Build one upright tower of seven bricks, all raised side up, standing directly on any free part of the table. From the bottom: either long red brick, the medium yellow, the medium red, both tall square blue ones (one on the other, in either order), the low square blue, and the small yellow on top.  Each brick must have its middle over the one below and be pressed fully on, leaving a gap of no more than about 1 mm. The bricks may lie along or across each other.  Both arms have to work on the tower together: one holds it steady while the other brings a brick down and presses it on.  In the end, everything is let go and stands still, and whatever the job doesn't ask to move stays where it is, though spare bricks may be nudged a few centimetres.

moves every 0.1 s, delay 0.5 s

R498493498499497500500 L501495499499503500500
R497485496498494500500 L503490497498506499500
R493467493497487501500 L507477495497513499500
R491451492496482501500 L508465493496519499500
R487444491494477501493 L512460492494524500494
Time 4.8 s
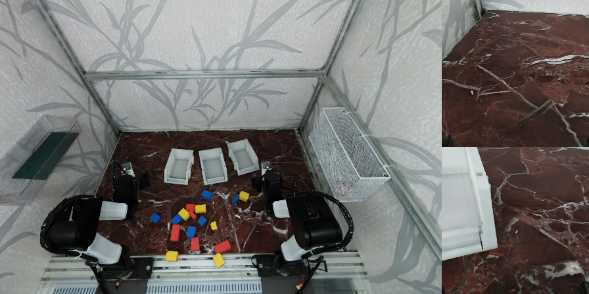C551 R555707378505549587599488501093 L397704374467537587594507534093

R483448487490474500493 L516461493491527500494
R477465477486472499493 L521466490489529500494
R473478468484471499500 L523472486487530500500
R467490459484471498495 L529481478487531500500
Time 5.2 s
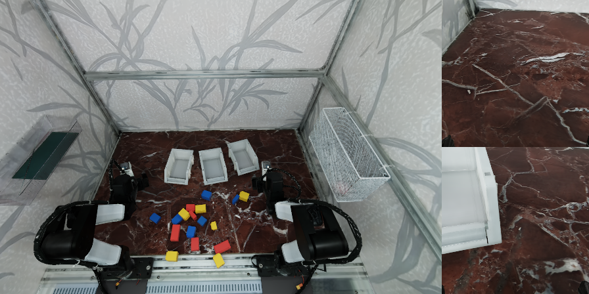C551 R555702376500551586599488507093 L397701372472539588596505528093

R465494455486471498500 L533486473488531501500
R464495454488472498500 L537490467489531501494
R464492455490472498500 L537490465490531501494
R463489455491472498494 L536488464492530502495
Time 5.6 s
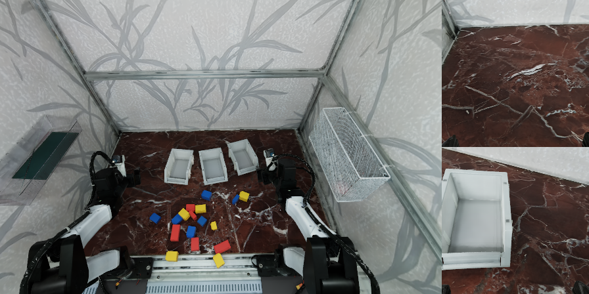C551 R552683375482553583595488528084 L399686371491543590600506508086

R463487455492472498494 L536488463493530502500
R465487455492473498494 L536487462494530503500
R465488454492473497500 L536487462494530503500
R466488453492473497500 L536486462494530503494
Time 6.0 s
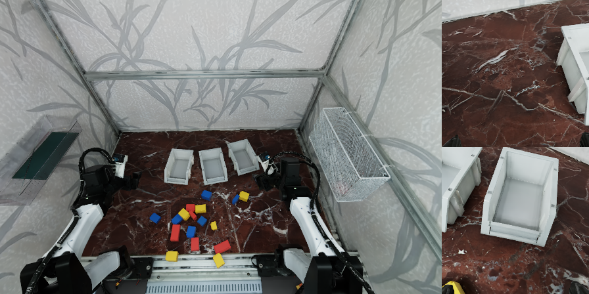C551 R544681363465564569585491552080 L406683363514553583598505480082

R467488453493473496500 L536486461494530503494
R469487453493474496494 L537487459494530503494
R470487453493474496494 L536487458494530503500
R471488453493475495494 L535488457494530503500
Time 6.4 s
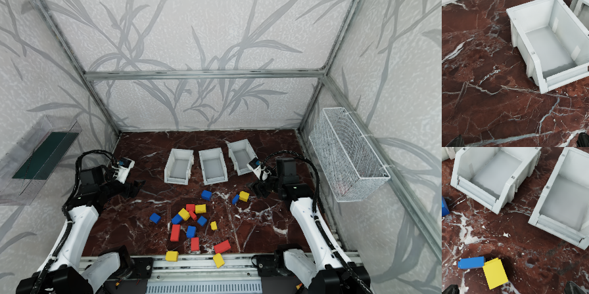C551 R534678351452570553568492573073 L415681354533561572589505455079

R472489453492475495500 L534488457495529504500
R474491454492476494500 L534489458495529504495
R476491456493477493500 L533489458494528504495
R483493464495482494500 L530488459494527504494
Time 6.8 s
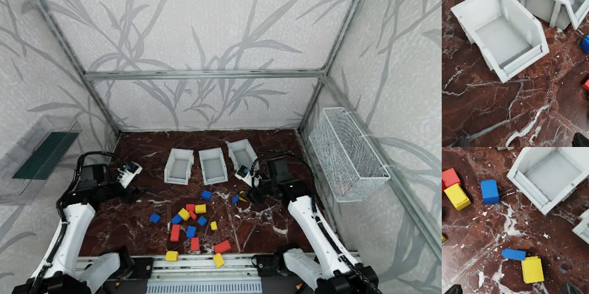C551 R524675339444575535546493588068 L424678344547567557574505433072

R490495473496487495500 L525490462495524505500
R497497482497493496500 L517493469495518504500
R500497489497496497500 L513494474496514504500
R501497492498498498500 L510494478496512504500
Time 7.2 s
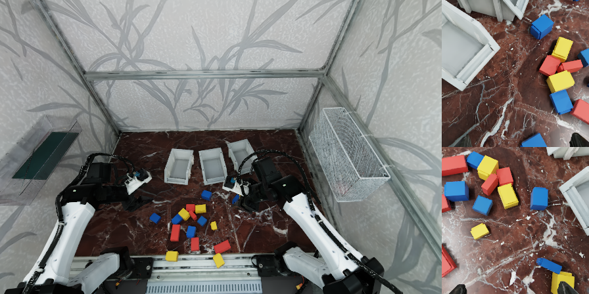C551 R514672326441579516520496598064 L434675334557572539552505415068

R502497495 L510494480497512504500
R502496495 L508494482498510503500
R502496495 L506495484498508503500
R502496495 L504495487498506502500
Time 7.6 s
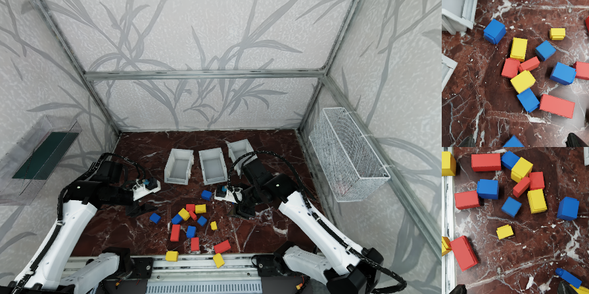C551 R510671319443582505507498600064 L442673324561576523530504405064

R501497496 L504494489498505502500
R501498496 L504493489498506501500
R500499497 L505493488498506502500
R500499499 L505494488498506501500
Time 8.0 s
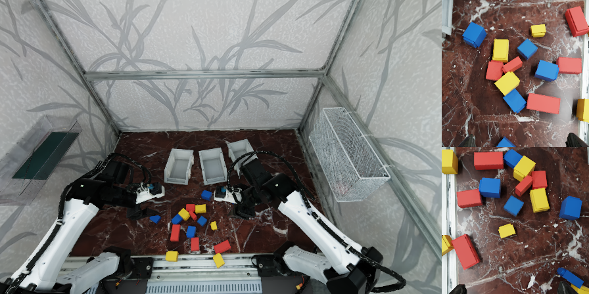C551 R510671318444583505506498600064 L445673320560578515519503402064

L503495490499504501500
L501495493
L500495494
L500495494
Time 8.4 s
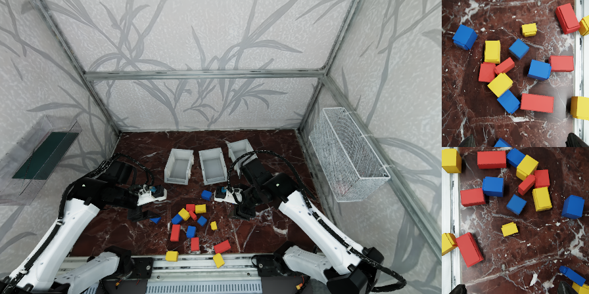C551 R510670317444583504505499600064 L447672318559580511514503401064

L500495495
L500495495
L500495495
L500497496
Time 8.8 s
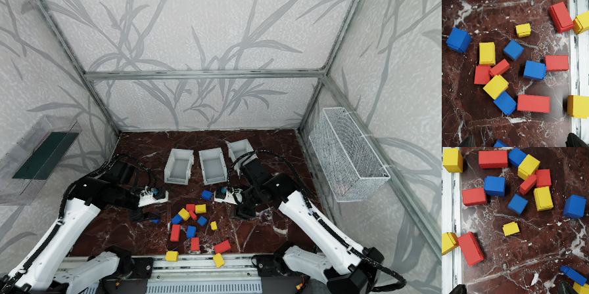C551 R510670317445583503505500600064 L448672317559580509511503401064

L500499497
hold
hold
hold
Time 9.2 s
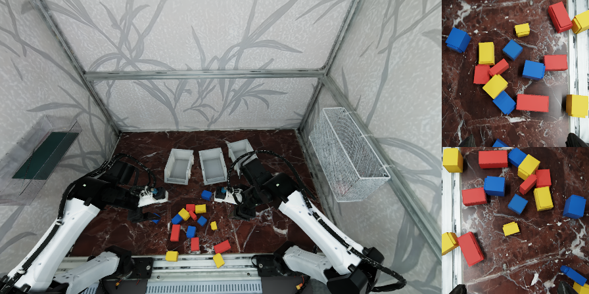C551 R510670317445583503505500600064 L448671316559580509511503401064

hold
R502500501 L509503498500500499500
R504500502 L517507496500498500500
R507500503 L528514495499496500500
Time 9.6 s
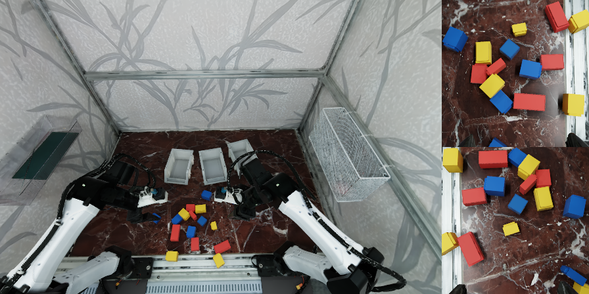C551 R510670317445583503505500600064 L448671315558581508511502401064

R509500503 L533521496498491501500
R510500502 L535525500498488501500
R510500500 L537524505499485501495
R510500499 L539522508500484500495
R510501499 L541522509501484499500
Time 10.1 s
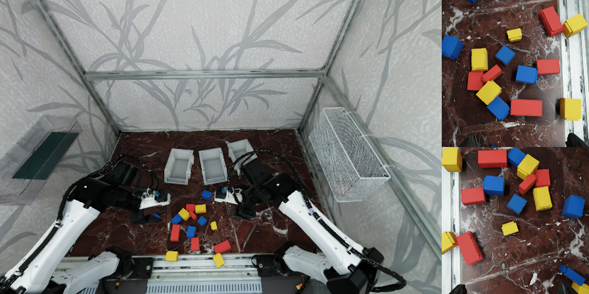C551 R511670317445583504505499600064 L452671313560580506507502400064

R506501497498498500500 L530518512501485499500
R506501497497498500500 L530518512501485499495
R507501498497498500500 L534517510502486499495
R509502500497499501500 L541521505502487499500
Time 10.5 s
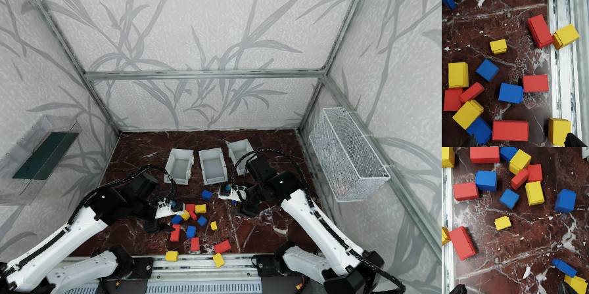C551 R514670320445583506506497600064 L463677307558581503508499400061

R507502498497499501500 L531518506502489499500
R506502497497498501500 L531516509502487498495
R507502497496498501500 L535516508502487497495
R509502498496499501500 L541520504502488498500
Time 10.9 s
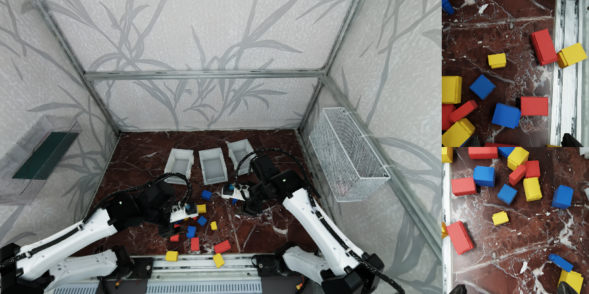C551 R517670321445583506506496600064 L473682306557582507515498401057

R510502499497499501500 L544520503502488497500
R510502498497498501500 L545517505502487496500
R508502498497498501500 L540509507503488495500
R510502498496498501500 L543505507503488494494
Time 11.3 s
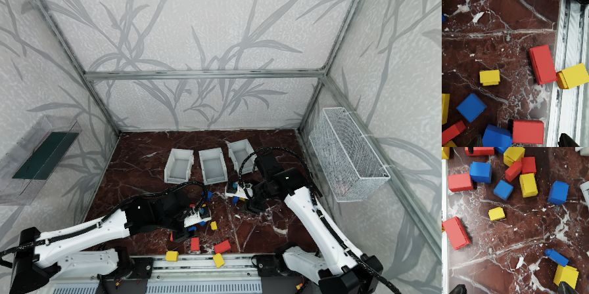C551 R519670322445583507506496600064 L483687304555583509520497402052

R511502499496498501500 L545504507504488493494
R513501500496498501500 L546507505503489494500
R513501499496498501500 L543509505503489494500
R513501498496497501500 L538507506503490494500
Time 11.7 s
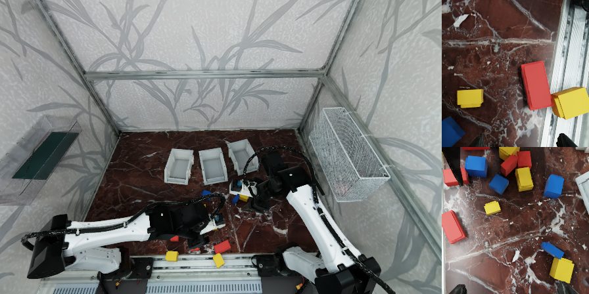C551 R523670324445583508507496600064 L494697301551585510525496403051

R513502497496497501500 L536505506503490494500
R510502496496497502500 L533504506503491495500
R506502495496498502500 L531504505503491495500
R502501493496498502500 L523504506503492496500
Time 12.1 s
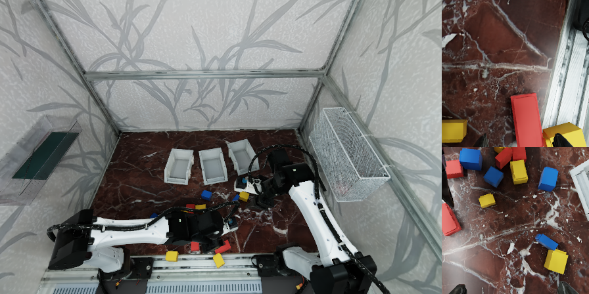C551 R527670327445583508507495600064 L505701299551585513531496405046

R499500492495498502500 L517505506503493498500
R498501492495499502500 L508505507502494500500
R498501493495499502500 L502505507502495501500
R498502493495500502500 L496506506502495503500
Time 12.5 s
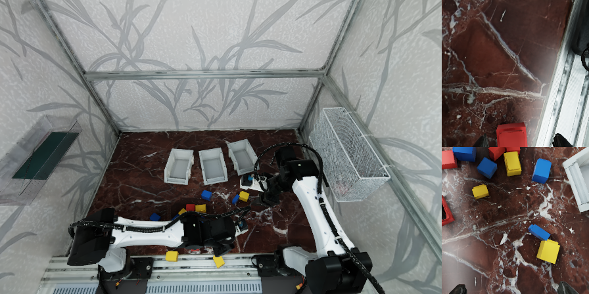C551 R532670329446584509507494600064 L514705298551585515535495406046

R498502493495500502500 L492508506502496505500
R498502494495500502500 L490509505502496506500
R499502495496500502500 L489510505502496506500
R500502497 L489510505502496507500
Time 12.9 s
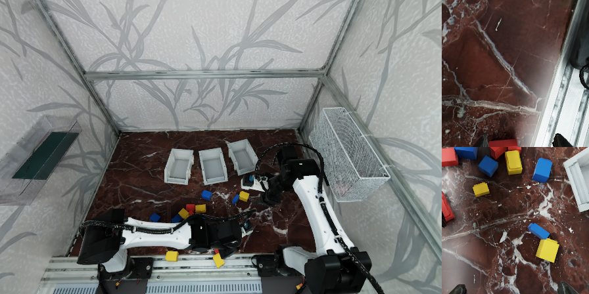C551 R533670329446584508505493600064 L518706297550585516538495407046

R500501498 L489510505502496506500
R500501498 L491509505503497505500
L492509505503497505500
L492509505503497505500
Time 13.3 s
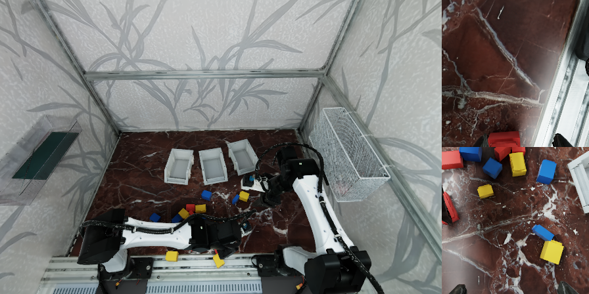C551 R532670328445583506505496600064 L515708297546587516538496408046

L491510505503497505500
L492509506503497505500
L492510506502497505500
L494509506503497504500
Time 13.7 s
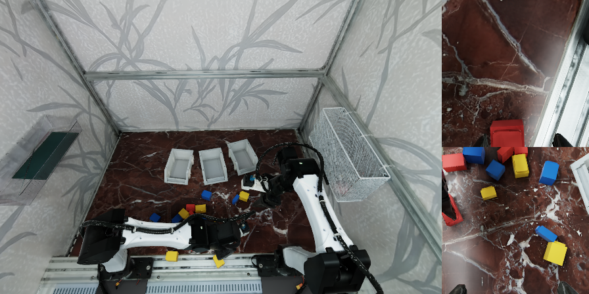C551 R532670327444583505505498600064 L513709296542589515539497408046

L496508506503497503500
L498506506503497502500
L498506506503497502500
L498506506503497502500
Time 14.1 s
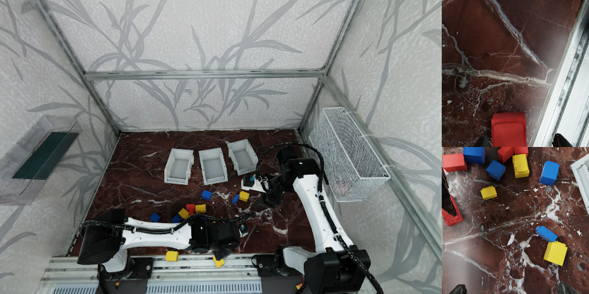C551 R532670327444583504505498600064 L511710296539591515539498408046

L499506507503497502500
L499505506503497501500
L500503504
L501500503
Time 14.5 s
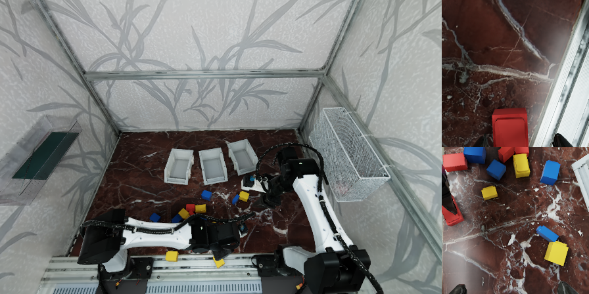C551 R532670327444583504505498600064 L510710296538592514539499408046

hold
hold
hold
hold
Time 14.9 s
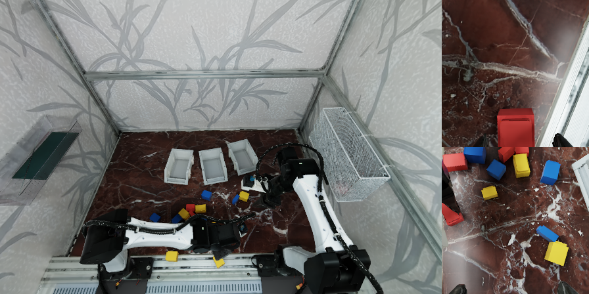C551 R532670327444583504505498600064 L509712297535592517541501409046

hold
hold
hold
L499501499
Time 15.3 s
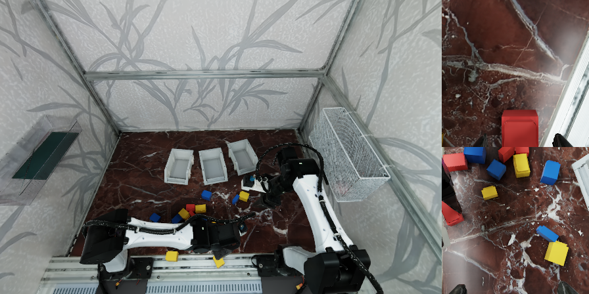C551 R532670327444583504505498600064 L509712298535592518542502409046

L499504498498501501500
L500507497496501501500
L500507497496501502500
L500508497497501501500
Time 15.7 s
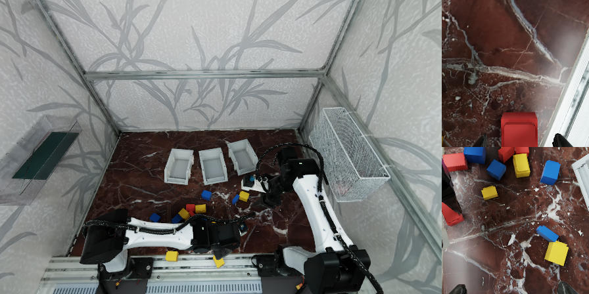C551 R532670327444583504505498600064 L510712298536591519542502409046

L500508498
L501507498
L499510499
L498513498
L497514499
L498513498
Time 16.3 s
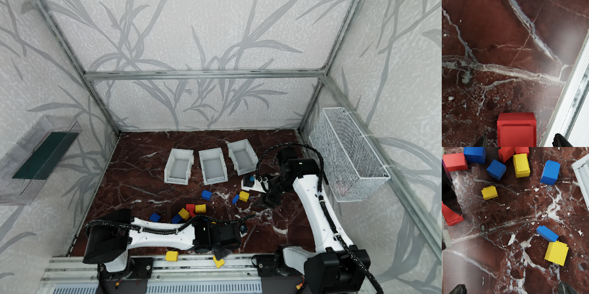C551 R532670327444583504505498600064 L510714297535592517541501409046

L498512498
L498512498
L498512499
L498513499
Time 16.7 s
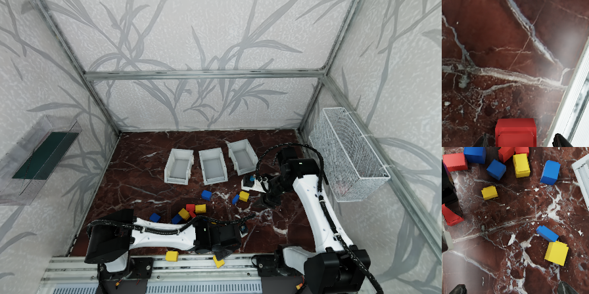C551 R532670327444583504505498600064 L510716297536592517541501409046

L498511499
L498508498
L498505498
L498504498
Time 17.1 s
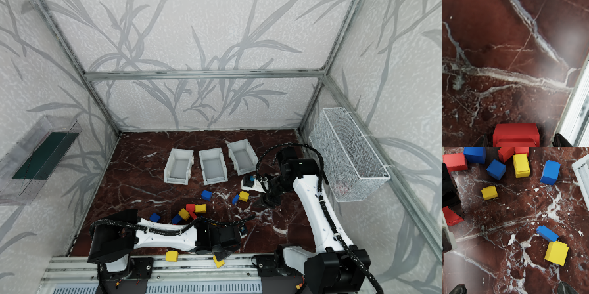C551 R532670327444583504505498600064 L510719297536592517541501409046

L497504499
L496504499
L496504498
L497503499
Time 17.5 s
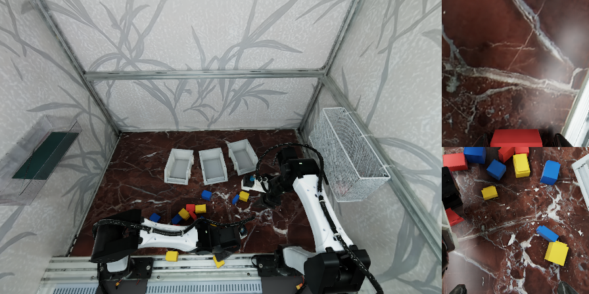C551 R532670327444583504505498600064 L510721297536592517541501409046

hold
hold
hold
hold
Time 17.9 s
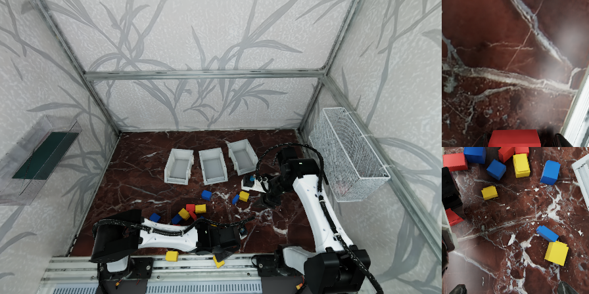C551 R532670327444583504505498600064 L510721297536592516541500409046

L500500502500500501460
L500500502500501501460
L498503501500501502469
L492508500500500504468
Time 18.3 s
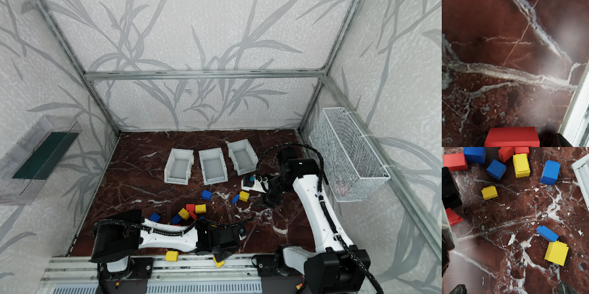C551 R532670327444583504505498600064 L510722296535592515541499409046

L495501499500500502468
L495501499
L494494500
L493487501
